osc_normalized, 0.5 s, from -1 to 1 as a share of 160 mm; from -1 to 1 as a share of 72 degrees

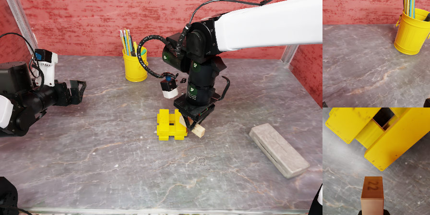R 245 -76 97, -1 1 -100, 70 -72 -1, 14. L 380 285 117, 93 -22 -30, -20 -97 11, 90. Camera -123 14 495, 73 -1 -68, 0 -100 2

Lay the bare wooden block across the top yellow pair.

[0.305, 0.251, -0.070, 0.004, -0.004, 0.429, 1.00, 0.000, 0.000, 0.000, 0.000, 0.000, 0.000, -1.00]
